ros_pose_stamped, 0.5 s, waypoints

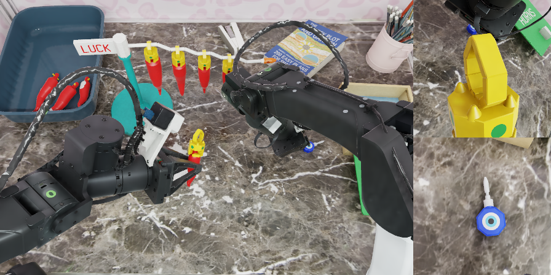R 334 -192 70, 19 -54 -82, -96 -27 -4, 46. L 219 32 177, 32 -83 -46, -70 -53 48, 21. Camera -2 3 716, 46 1 -89, 1 -100 0
right_pose: {position: {x: 0.3341, y: -0.1915, z: 0.0697}, orientation: {x: 0.758, y: -0.579, z: 0.250, w: 0.166}}
right_gripper: {position: 0.0455}
left_pose: {position: {x: 0.2185, y: 0.0320, z: 0.1770}, orientation: {x: 0.810, y: -0.267, z: 0.332, w: 0.403}}
left_gripper: {position: 0.0210}

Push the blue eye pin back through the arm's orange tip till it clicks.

right_pose: {position: {x: 0.3269, y: -0.1987, z: 0.0697}, orientation: {x: 0.760, y: -0.572, z: 0.245, w: 0.189}}
right_gripper: {position: 0.0459}
left_gripper: {position: 0.0000}
